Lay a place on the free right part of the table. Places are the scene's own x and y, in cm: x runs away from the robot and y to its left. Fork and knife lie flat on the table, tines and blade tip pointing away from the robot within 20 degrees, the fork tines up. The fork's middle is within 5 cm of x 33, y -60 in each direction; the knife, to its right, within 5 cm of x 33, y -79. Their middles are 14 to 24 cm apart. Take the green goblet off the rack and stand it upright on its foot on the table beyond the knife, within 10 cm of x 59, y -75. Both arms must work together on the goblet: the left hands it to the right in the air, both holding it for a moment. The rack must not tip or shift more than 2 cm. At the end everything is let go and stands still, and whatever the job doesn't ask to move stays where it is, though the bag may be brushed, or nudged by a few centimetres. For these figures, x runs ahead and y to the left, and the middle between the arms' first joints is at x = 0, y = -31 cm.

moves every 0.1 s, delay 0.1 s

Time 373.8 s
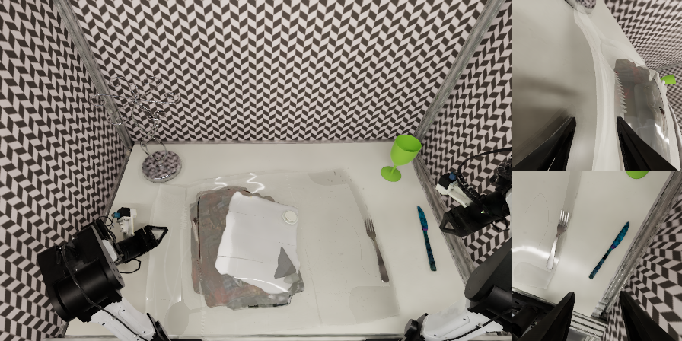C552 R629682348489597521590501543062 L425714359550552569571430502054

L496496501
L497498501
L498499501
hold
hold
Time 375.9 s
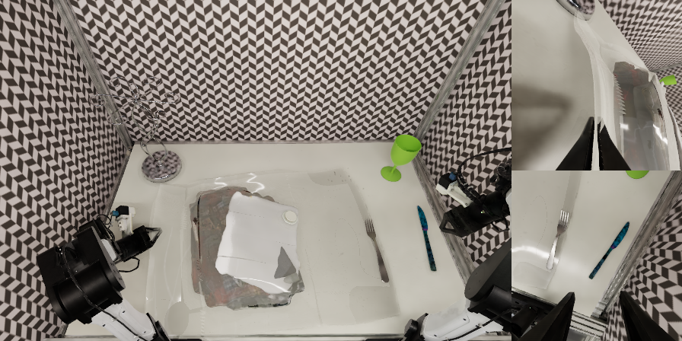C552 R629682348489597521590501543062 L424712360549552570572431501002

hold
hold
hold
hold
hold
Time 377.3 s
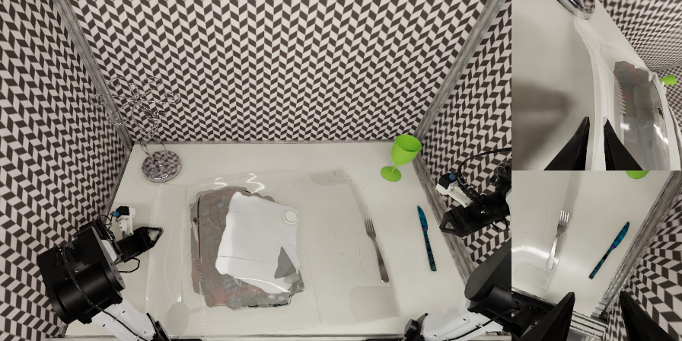C552 R629682348489597521590501543062 L424713359549552570572431501016

L500500500500500500523
L500500500500500500513
hold
hold
hold
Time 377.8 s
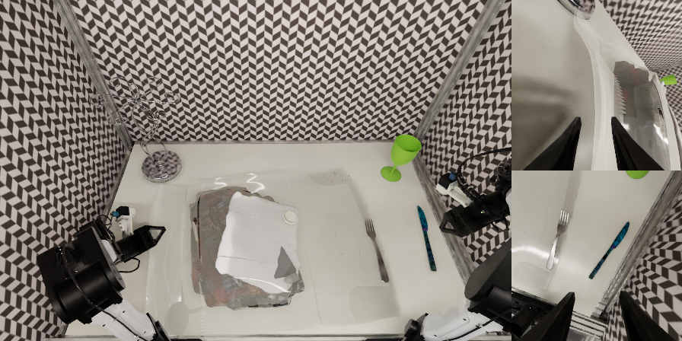C552 R629682348489597521590501543062 L424713359549552570572431501040

L501500500
L502501501
L507502501
L510503502
L508502502
L508501504
L510502503
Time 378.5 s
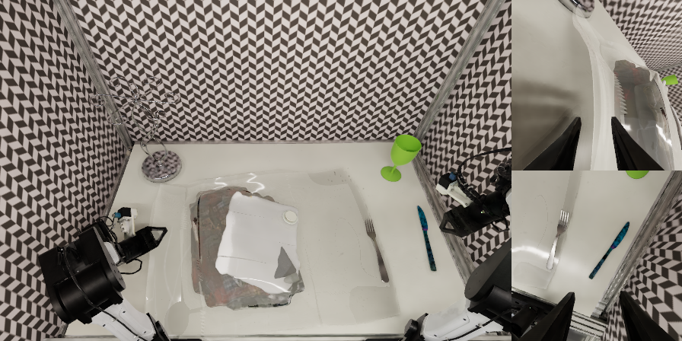C552 R629682348489597521590501543062 L425714359548552571573431501040

L513503502
L513504500498501498500
L514505499497501497500
L512505500497500498500
L508504500
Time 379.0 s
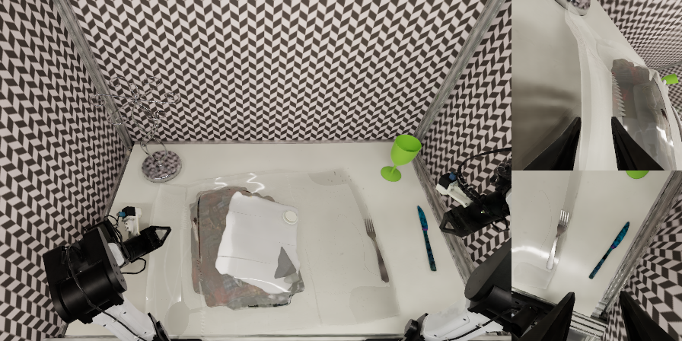C552 R629682348489597521590501543062 L428714360548551571573431500040

L507504500
L507503499
L506503499498501498500
L506503498
L506503498
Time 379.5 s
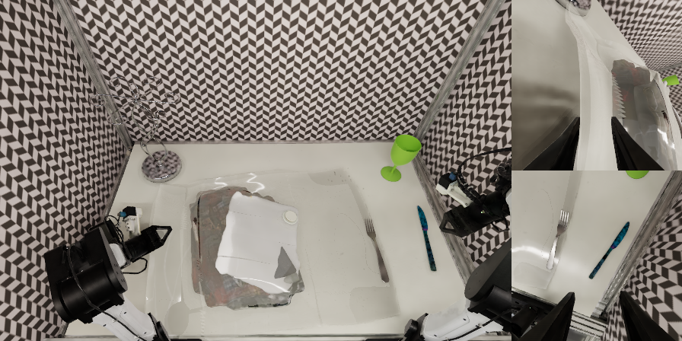C552 R629682348489597521590501543062 L428714361548551571573431501040

L506503498
L506503498
L505503498
L505502498
L504502498
L504502497
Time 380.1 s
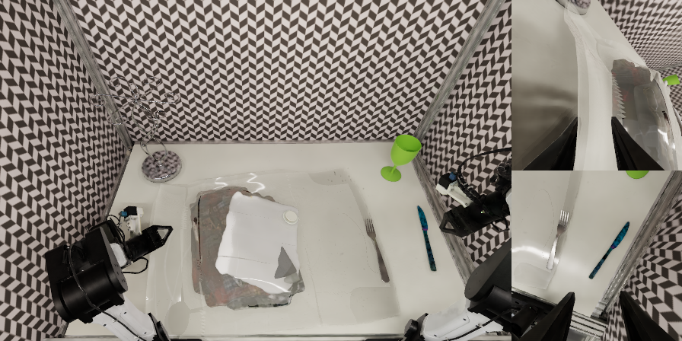C552 R629682348489597521590501543062 L429714361548552571573432500040

L503502497
L502502497
L502502498
L502502498
L502502498
L502502498
L502502498
L502501498
L501501498
L501501499
L501501499
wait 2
L500501499499499500495
L500501499499499500495
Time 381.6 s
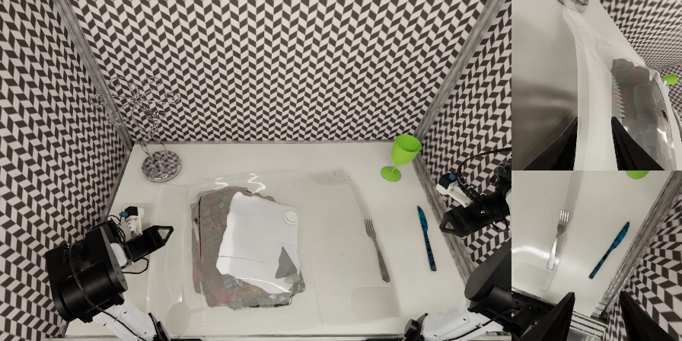C552 R629682348489597521590501543062 L429714360549551571572431500039

L500501500499499501490
L499500501500500501490
L499499502500500501490
L498498502501500501490
L497497503502500502490
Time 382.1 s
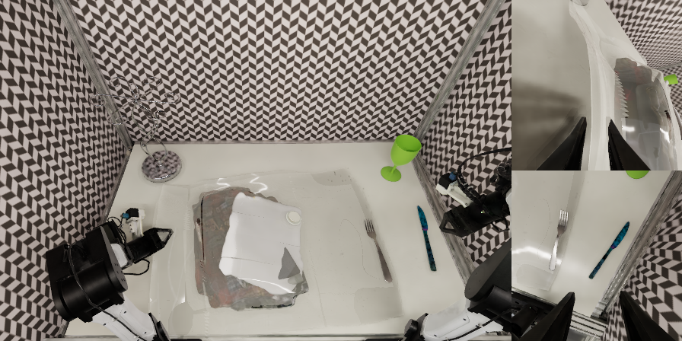C552 R629682348489597521590501543062 L430716359549552569571430502023

L498496503502500502490
L498496503502500501491
L498496503502500501491
L498496503502500501495
L498496503502500501495
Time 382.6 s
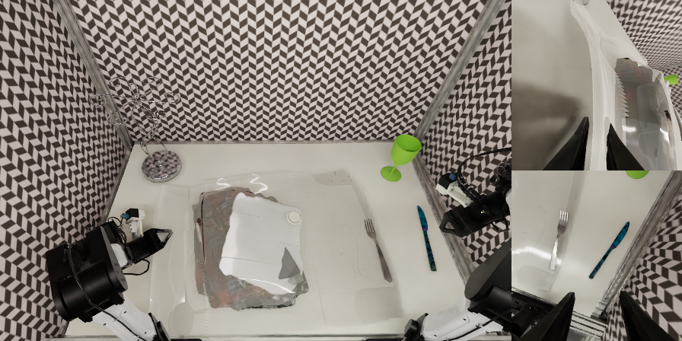C552 R629682348489597521590501543062 L430716359549553569571430503018

L498496503502500501495
L498496503502500501505
L498497503
L498497503
L498497503
L498497503
L498497503
L498497503
L498497503
L498497503
L498497503
L498497503
L498497502
L496497503
L495497503
L490497505
L485497506
L480496508502501502500
L475497508502501502500
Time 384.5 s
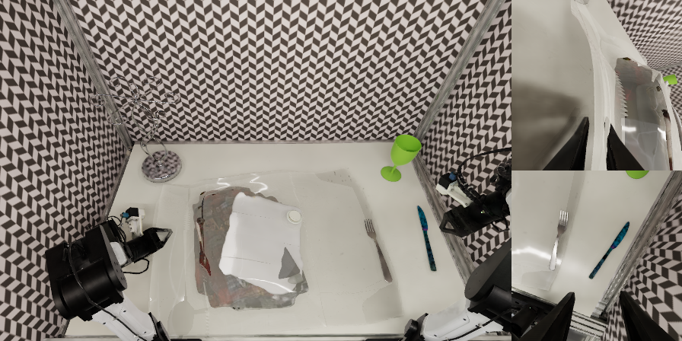C552 R629682348489597521590501543062 L430716360551553568570429503018

L471497508503501503500
L470497508503501503500
L472497507503501503505
L478502502
L483512495495501498505
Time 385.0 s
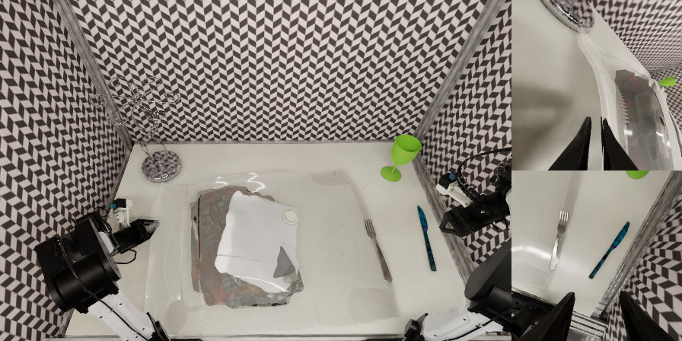C552 R629682348489597521590501543062 L419711366550549571573432497011

L483515492493501498505
L500500500500500500505
L500500500500500500505
L502502497499499499505
L498504497498499499505
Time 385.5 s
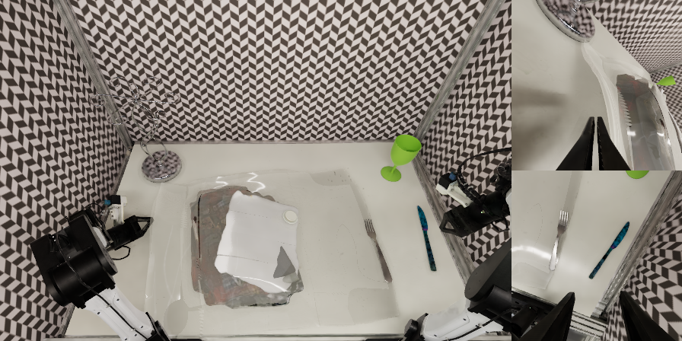C552 R629682348489597521590501543062 L416710368551548572573432494002

L497505496497498500505
L497505496497498500500
L497505496497498500500
L497505496497498500500
L498505496497498500500
L500504496494499501500
L501502495492499503500
L504498493486499507500
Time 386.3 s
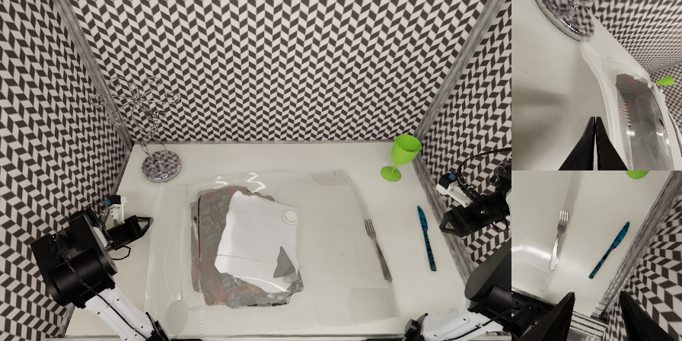C552 R629682348489597521590501543062 L416711368551549571573432495000

L505492492483499512500
L508490491480500515500
L508492487477500515500
L507497484474499515500
L507500481472499515500
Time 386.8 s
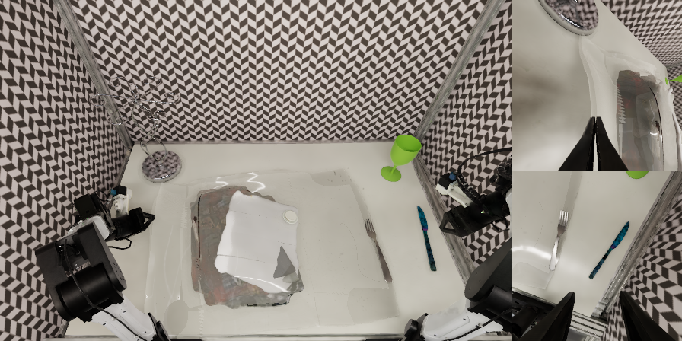C552 R629682348489597521590501543062 L419705367542567561582443505000

L509502479472499515500
L509503477472498516500
L511506476473498517500
L513509476473498518500
L513510476474499518500
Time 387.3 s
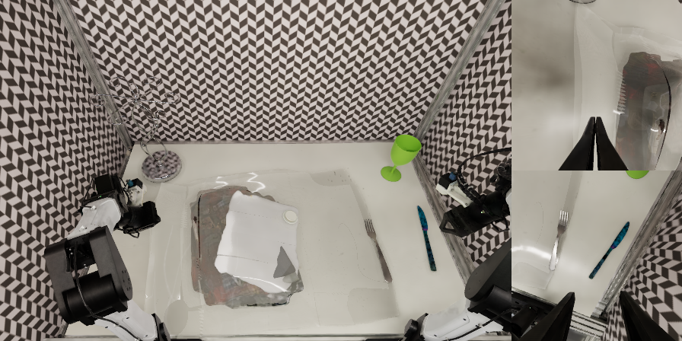C552 R629682348489597521590501543062 L425704364528588538592464515000

L512509477475499519500
L509510477476498519500
L509512478476498519500
L504519479478497516500
L500522481482497513500
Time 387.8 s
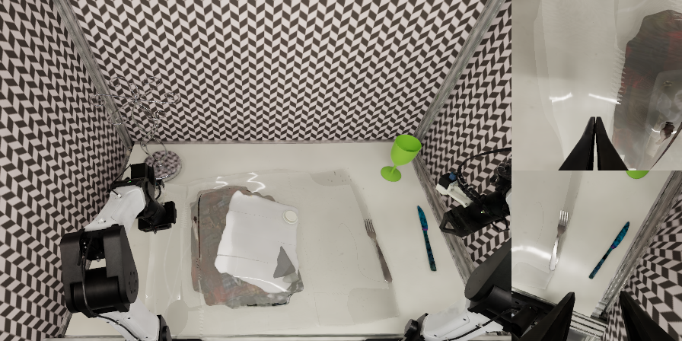C552 R629682348489597521590501543062 L434706359510598516598487516000

L495524484487496510500
L494522488491497507500
L495520489493498505500
L496521490494498504500
L496520491495498504500
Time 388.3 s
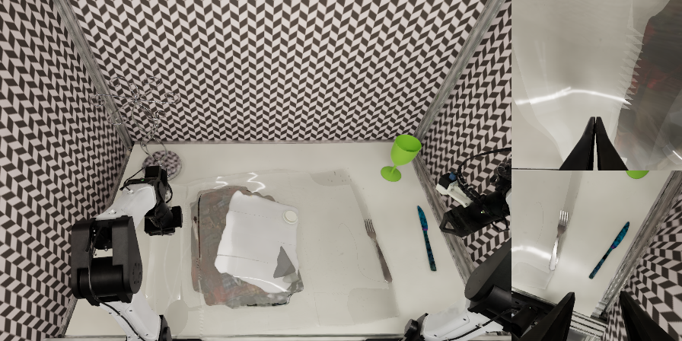C552 R629682348489597521590501543062 L434711357503600507598496518000

L497519492495499503500
L497518492496499503500
L497518492496499503500
L497517491495499503500
L497516491495499503500
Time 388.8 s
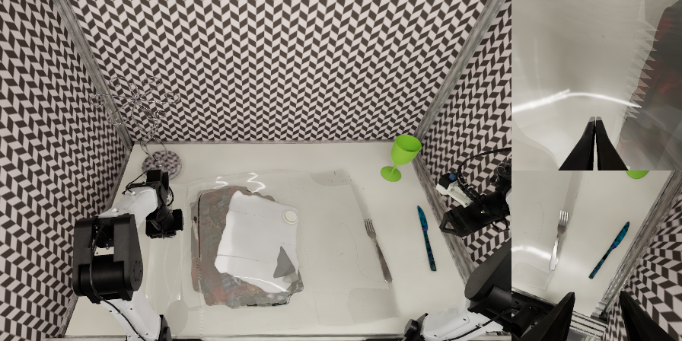C552 R629682348489597521590501543062 L434715357502600507598496519000

L497515492495499503500
L498513491495499503500
L498512491495499503500
L498511490495499503500
L497511489494499502500
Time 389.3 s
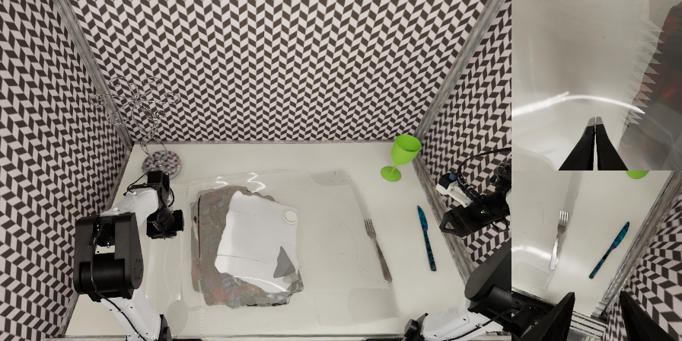C552 R629682348489597521590501543062 L434716357502600508598496519000

L497510489494499502500
L497510489494499502500
L498509490495499502500
L498507491496499502500
L498506492496500502500
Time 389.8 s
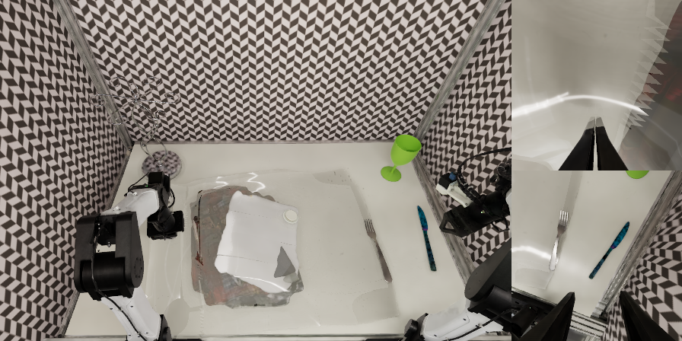C552 R629682348489597521590501543062 L434717357501600507598497519000

L498505492496500501500
L498504492496500501500
L498504492496500501500
L498504492496500501500
L498503493496500501500
L499503493497500501500
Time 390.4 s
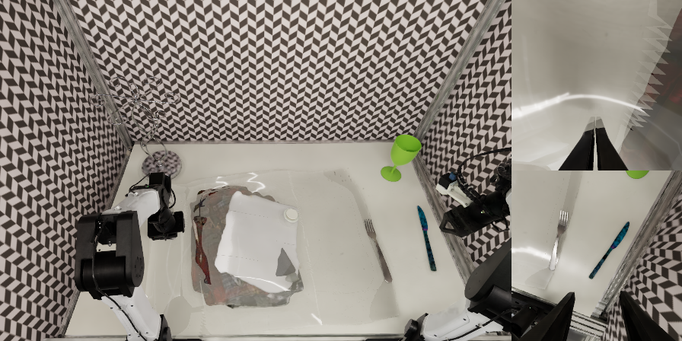C552 R629682348489597521590501543062 L434718357501600507598498519000

L499503493497500501500
L499503493497500500500
L499503493497500500500
L500503493497500500500
L500503493497500500500
L500503493497500500500
L500503493497500500500
L500503493497500500500
L499504493497500500500
L498506493497500500500
L497510493497500500500
L496513493497500500500
L494515493497500500500
L492517494497500500500
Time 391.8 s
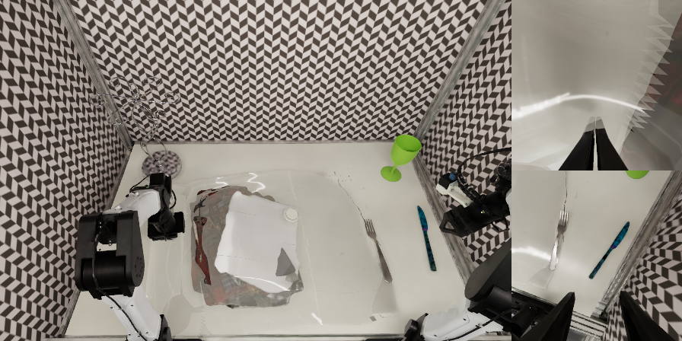C552 R629682348489597521590501543062 L434719357500600507598499519000

L488516495497500500500
L483515496497500500500
L479514497497500501500
L475514498497500502500
L470514498497500504500
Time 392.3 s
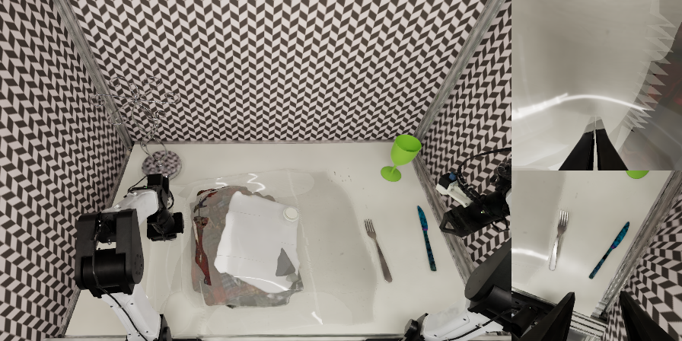C552 R629682348489597521590501543062 L433720357504600506598495519000

L468514498497500505500
L470514498497499506500
L471514499498499506500
L472514499498499506500
L471514500498499506500
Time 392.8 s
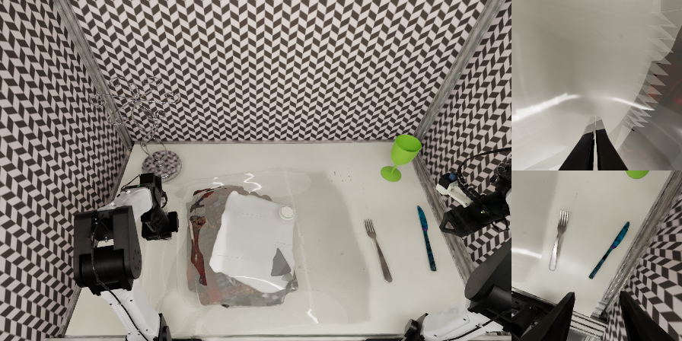C552 R629682348489597521590501543062 L430720357506600505598493518000

L472514500498499507500
L472514501499499507500
L471514501499499507500
L472514501499499507500
L474514501499499508500
